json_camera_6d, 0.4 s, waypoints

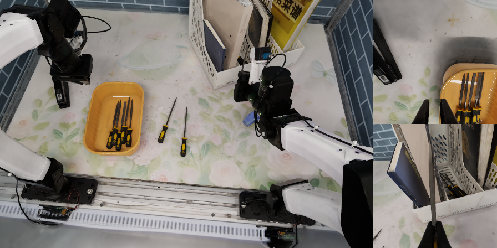R 165 -144 703, -21 -64 74, 98 -9 20, 4. L -309 -131 719, -1 32 95, 100 -1 1, 17. Camera 710, 0 -43 -90
{"right": {"position": [0.165, -0.144, 0.703], "rotation": [0.061, -0.767, -0.639, 0.975, -0.090, 0.201], "gripper": 0.004}, "left": {"position": [-0.309, -0.131, 0.719], "rotation": [-0.009, -0.946, 0.324, 1.000, -0.007, 0.008], "gripper": 0.017}}

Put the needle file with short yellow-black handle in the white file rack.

{"right": {"position": [0.183, -0.212, 0.677], "rotation": [0.031, -0.583, -0.812, 0.955, -0.223, 0.196], "gripper": 0.000}, "left": {"position": [-0.309, -0.131, 0.719], "rotation": [-0.007, -0.943, 0.331, 1.000, -0.008, -0.001], "gripper": 0.017}}
